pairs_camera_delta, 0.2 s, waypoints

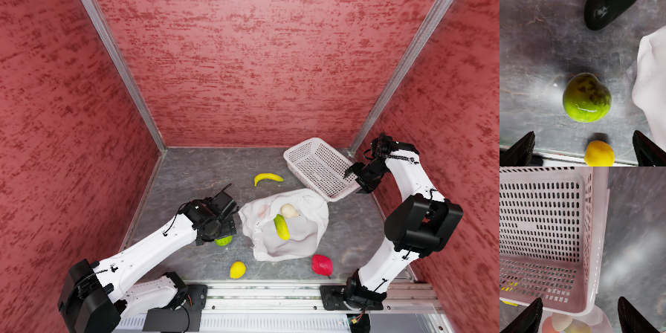R 433 75 767, -12 49 86, 54 76 -36, 68. L -118 249 680, 2 47 88, 96 -26 11, 91. Camera 799, 1 -63 -77

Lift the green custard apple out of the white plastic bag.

R: position x=+3 y=+5 z=+9 rotation rx=+0.0 ry=+0.5 rz=+0.6 grip=-1 | L: position x=+1 y=+2 z=+5
